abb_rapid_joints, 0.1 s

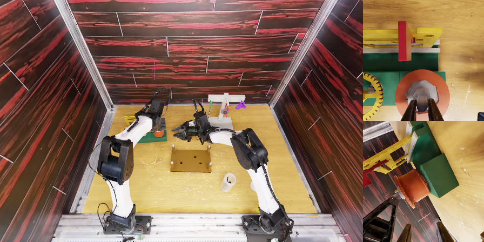R joints 32 134 90 14 -44 92, 439 105 90, 17 92 -36, -45 -26 -86, 30. L joints -16 110 86 -39 -9 -18, 460 202 120, 49 3 -87, 7 -100 0, 12. Camera -124 62 885, 63 0 -77, 0 -100 -1
T_ROB_R: MoveAbsJ [32.0,134.5,90.3,13.6,-44.0,91.5], vmax, fine, tool0;
T_ROB_R: g_MoveTo 29.8;
T_ROB_L: MoveAbsJ [-16.0,110.0,86.4,-38.7,-9.2,-17.9], vmax, fine, tool0;
T_ROB_L: g_MoveTo 11.7;

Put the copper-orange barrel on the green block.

T_ROB_R: MoveAbsJ [31.7,133.7,90.0,12.2,-44.4,90.3], vmax, fine, tool0;
T_ROB_L: MoveAbsJ [-16.0,110.0,86.3,-38.5,-9.2,-17.9], vmax, fine, tool0;
T_ROB_L: g_MoveTo 28.1;
